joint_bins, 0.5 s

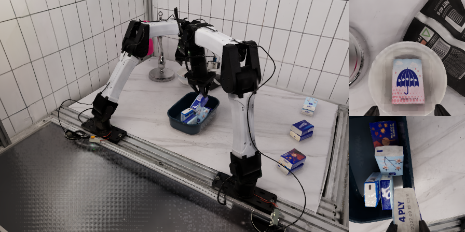R joints 55 110 107 -89 10 65, 223 -32 177, 13 -13 -98, -17 -98 10, 19. L joints -16 132 124 -61 -13 -28, 524 196 122, 41 12 -91, 25 -97 -1, 57. Camera -589 -391 718, 69 41 -59, 52 -86 1

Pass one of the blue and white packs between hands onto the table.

128 128 128 128 128 128 20 128 128 128 128 128 128 165
